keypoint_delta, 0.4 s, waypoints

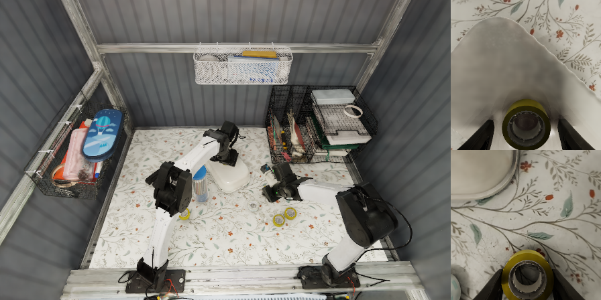R 190 870 474, -26 87 43, 85 0 53, 47. L -1 805 596, 11 94 33, 95 0 -32, 69. Camera 889, 0 77 63, 100 0 0

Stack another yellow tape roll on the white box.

R499486501540501523464501475 L500487495503500499494500501
